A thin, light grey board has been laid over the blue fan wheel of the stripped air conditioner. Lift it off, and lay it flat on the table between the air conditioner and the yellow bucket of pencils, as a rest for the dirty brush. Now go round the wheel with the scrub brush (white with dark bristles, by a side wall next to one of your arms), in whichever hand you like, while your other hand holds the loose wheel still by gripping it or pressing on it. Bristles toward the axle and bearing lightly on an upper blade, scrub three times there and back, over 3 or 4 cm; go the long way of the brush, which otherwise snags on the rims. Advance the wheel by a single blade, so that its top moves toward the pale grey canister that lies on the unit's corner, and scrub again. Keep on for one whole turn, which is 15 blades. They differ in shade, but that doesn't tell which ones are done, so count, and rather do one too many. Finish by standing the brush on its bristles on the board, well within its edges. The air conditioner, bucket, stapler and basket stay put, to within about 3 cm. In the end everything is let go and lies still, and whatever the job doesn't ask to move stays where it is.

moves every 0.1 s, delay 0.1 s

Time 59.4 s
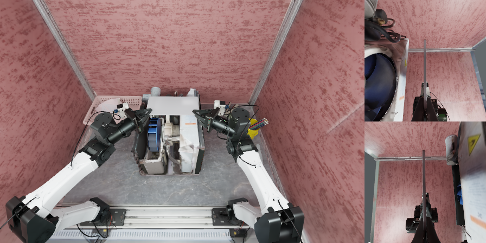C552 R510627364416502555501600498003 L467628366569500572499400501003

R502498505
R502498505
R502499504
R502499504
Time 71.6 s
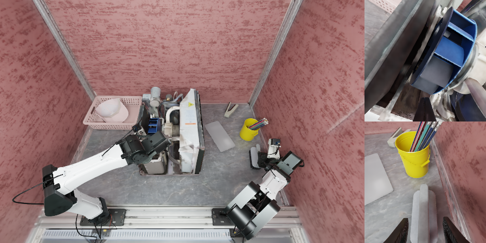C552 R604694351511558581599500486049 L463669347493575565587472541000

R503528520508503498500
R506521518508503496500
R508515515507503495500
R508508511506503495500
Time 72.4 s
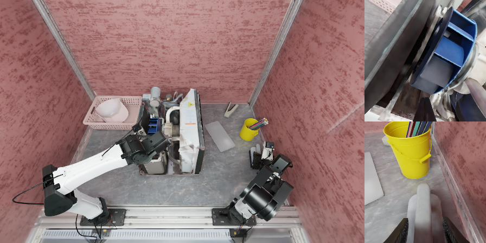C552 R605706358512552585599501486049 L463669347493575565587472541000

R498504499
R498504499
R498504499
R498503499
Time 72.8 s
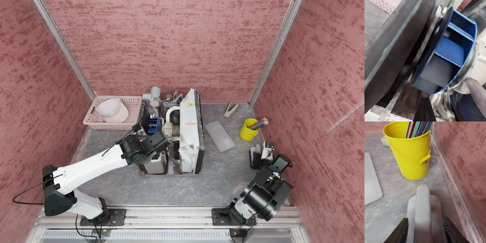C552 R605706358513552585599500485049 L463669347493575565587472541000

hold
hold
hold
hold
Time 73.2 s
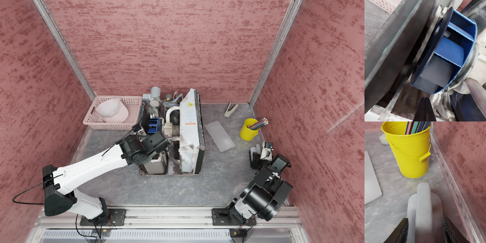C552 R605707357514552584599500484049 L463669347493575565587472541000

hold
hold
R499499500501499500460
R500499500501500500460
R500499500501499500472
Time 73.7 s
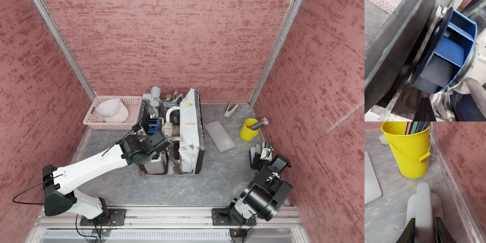C552 R605707357514552584599500484022 L463669347493575565587472541000

R500499500500500500485
R500499500500500500486
R500500500500500500486
R499497500
R498494500
R496486500
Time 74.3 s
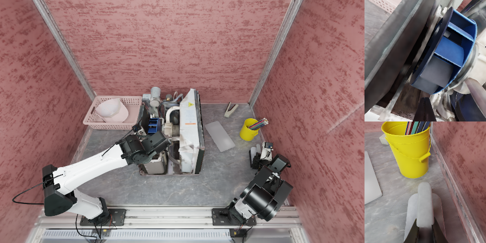C552 R604707357514552584599500484016 L463669347493575565587472541000

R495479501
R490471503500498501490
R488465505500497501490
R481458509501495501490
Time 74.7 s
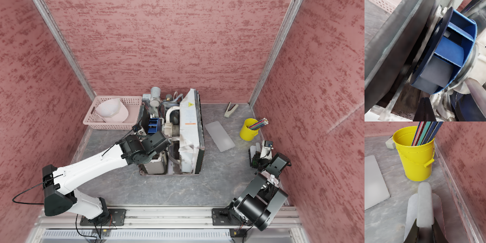C552 R602701357513551585599499485016 L463669347493575565587472541000

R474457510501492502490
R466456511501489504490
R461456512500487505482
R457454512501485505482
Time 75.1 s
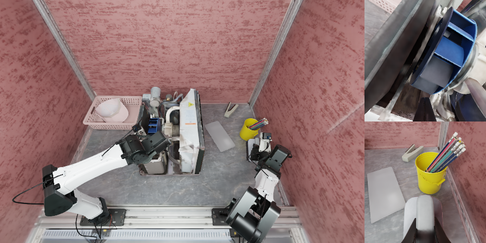C552 R592684361504547588600498496010 L463669347493575565587472541000

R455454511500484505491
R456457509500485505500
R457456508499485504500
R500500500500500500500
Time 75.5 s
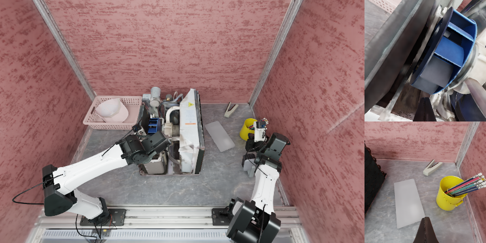C552 R580669365490543590599499511000 L463669347493575565587472541000

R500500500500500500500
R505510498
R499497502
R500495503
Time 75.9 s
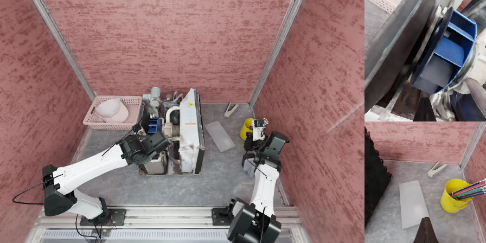C552 R578669365488543589599500513000 L463669347493575565587472541000

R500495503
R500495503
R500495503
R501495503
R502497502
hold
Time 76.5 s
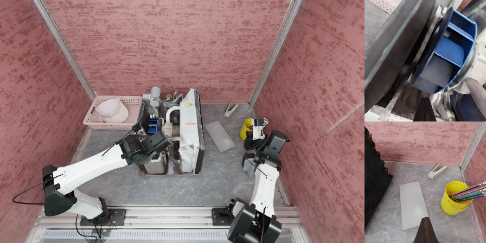C552 R578667366488542590599499514000 L463669347493575565587472541000

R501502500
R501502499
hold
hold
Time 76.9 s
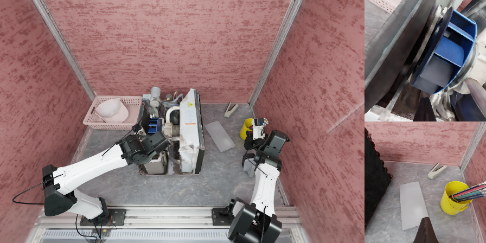C552 R578667366488543590599499514000 L463669347493575565587472541000

hold
hold
R501500497499503504540
R501501494497505507540
R503503486494513517537
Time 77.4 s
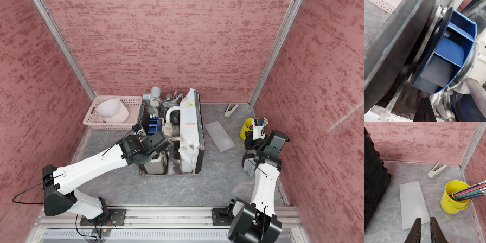C552 R578668366488543589599501513027 L463669347493575565587472541000

R504504479491519526513
R505505471488527535507
R508509466486532543500
R508513463485537547500
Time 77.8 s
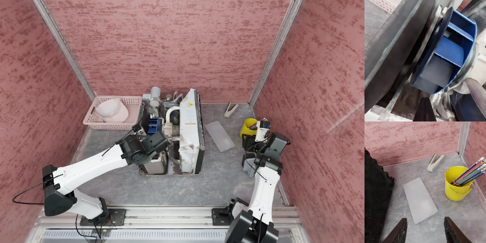C552 R579668360493549587597525495052 L463669347493575565587472541000

R507515461484539550500
R504516461485541550500
R504515460486543550500
R502516460487545548500
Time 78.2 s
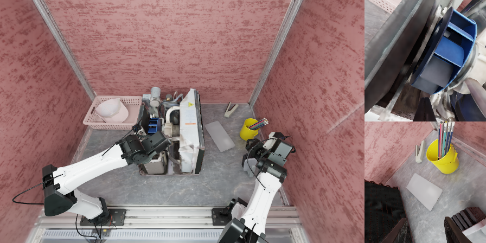C552 R581670349500559581567560456052 L463669347493575565587472541000

R502516460488546547500
R501517461489547546500
R502518461489549545500
R502520463490550543500
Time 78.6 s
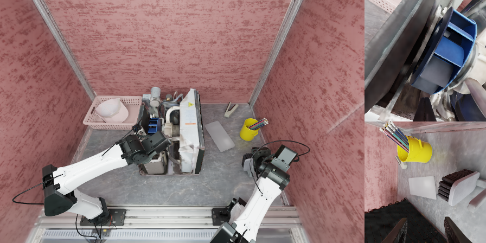C552 R583674339506569572510571431052 L463669347493575565587472541000

R502522464490551542500
R502527467490551541500
R503532470490551541500
R502536475491548538500
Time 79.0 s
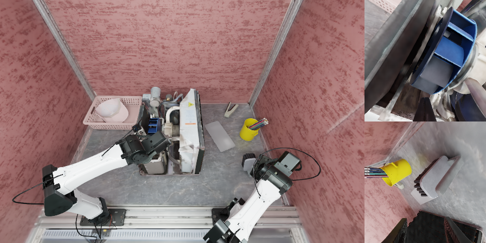C552 R585678329510578562450558435052 L463669347493575565587472541000

R502540479491544536500
R499537483492534529500
R499529487493526522500
R498520491495516513500
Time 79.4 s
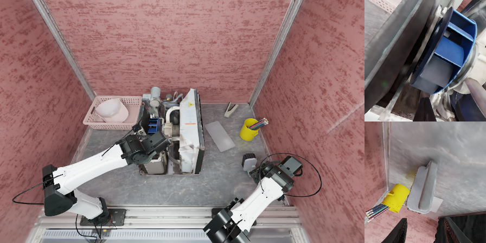C552 R587688324506585552412530462052 L463669347493575565587472541000

R497514493496509508500
R497512494497505505500
R497511494497503504500
R497511494497502503500
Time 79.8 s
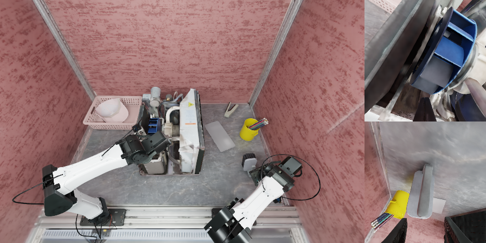C552 R587688324506586551409526467052 L463669347493575565587472541000

R497511494497502503500
R497509495498502503500
R499504497
R499502498
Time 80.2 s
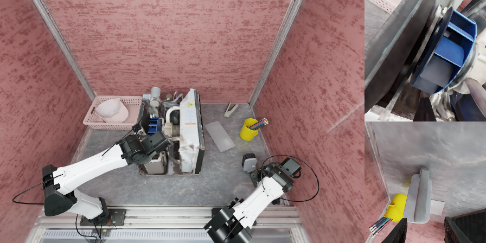C552 R586691323505587549408523468052 L463669347493575565587472541000

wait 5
R500501501
R501503503502500501500
R502507508505500503500
R503510512508500505500
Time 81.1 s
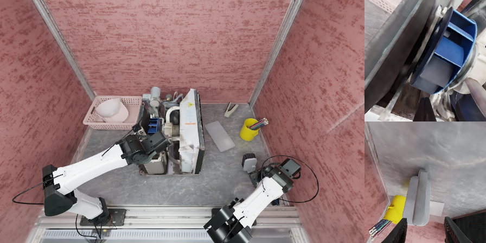C552 R586692322504587549407521469052 L463669347493575565587472541000

R505511519512499506500
R506511523515499507500
R506510526516498506500
R506508526516498505500
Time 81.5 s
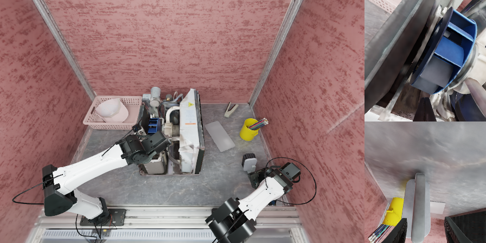C552 R587698325497584554405515472052 L463669347493575565587472541000

R506506525514498503500
R506505524513499502500
R505504521512499501500
R504503520511499501500
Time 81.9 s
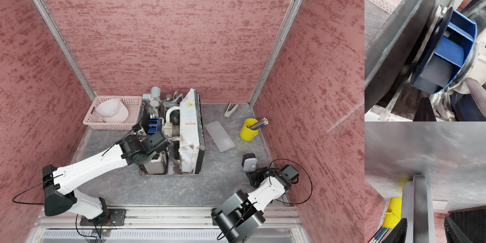C552 R587704330492579561404511473052 L463669347493575565587472541000

R504500517509499500500
R503498515508499500500
R501495512506498500500
R499495509505498500500
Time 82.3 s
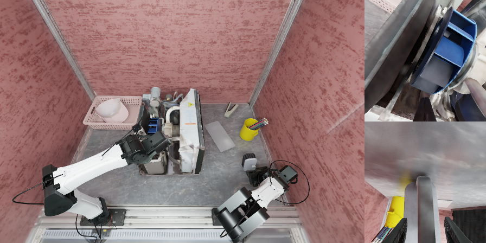C552 R589706333492575565404511475052 L463669347493575565587472541000

R498496508504497500500
R498496507504497500500
R497496507503497500500
R497497505503498500500
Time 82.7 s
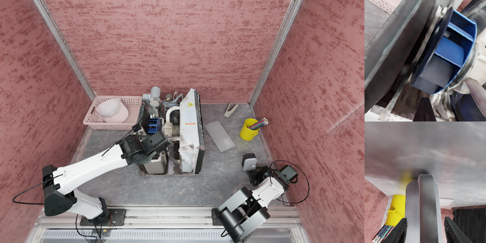C552 R589705334492574567404512475052 L463669347493575565587472541000

R498497503
R500498501
hold
hold
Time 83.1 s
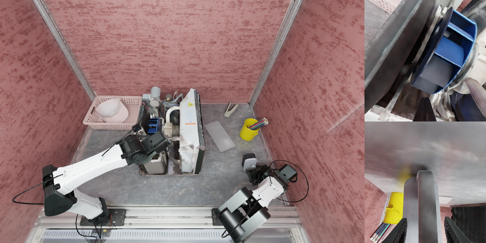C552 R588705335490573568404512474052 L463669347493575565587472541000

hold
R501500500500500500460
R501500500499500500460
R501500500499500500467
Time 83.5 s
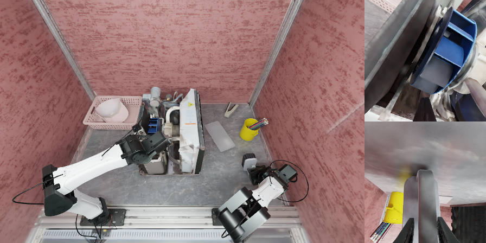C552 R588705335490573568404512474025 L463669347493575565587472541000

R501500500499500500483
R501500500499500500485
R501500500499500500485
R501500500499500500485
R501498500
R500496499
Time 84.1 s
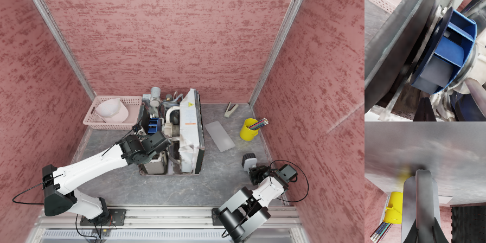C552 R588705335490573568404512474016 L463669347493575565587472541000

R500490500500500499490
R501485500500499498490
R502480502501494491490
R504478505501488485490
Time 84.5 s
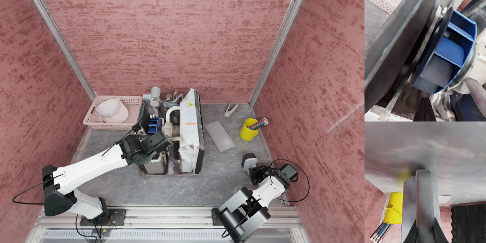C552 R588703334489573567404511473016 L463669347493575565587472541000

R504482508501479474490
R505486510500471466490
R507491510499466460490
R511491512499463455490
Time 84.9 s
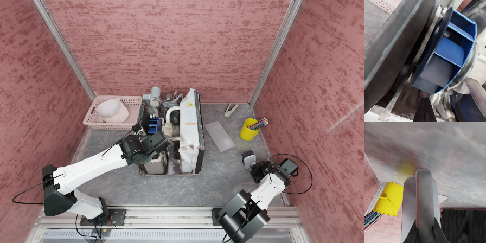C552 R588699337491576565415529455016 L463669347493575565587472541000

R514492513499461452490
R516492514499460450490
R518493515498459450490
R519492516497459449490
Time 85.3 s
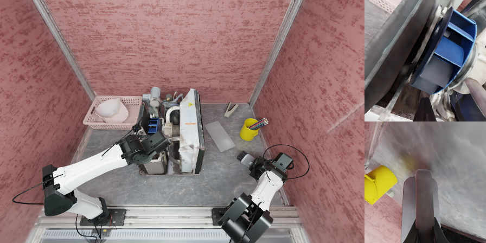C552 R588700339498580560461555426016 L463669347493575565587472541000

R519492517496459449490
R519490518496458449490
R520489519496458449490
R520489519495459449490
